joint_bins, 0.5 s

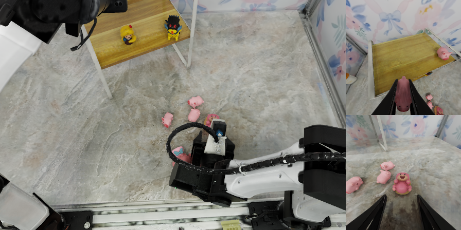R joints 73 94 29 -10 65 74, 215 -128 38, 89 -16 -42, -18 -98 -1, 61. L joints -39 97 118 -57 -33 -22, 400 108 386, 86 1 -51, 0 -100 -1, 24. Camera -41 -4 701, 45 -2 -89, -5 -100 0

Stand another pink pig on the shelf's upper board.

128 129 130 126 128 129 169 144 150 143 144 136 132 55
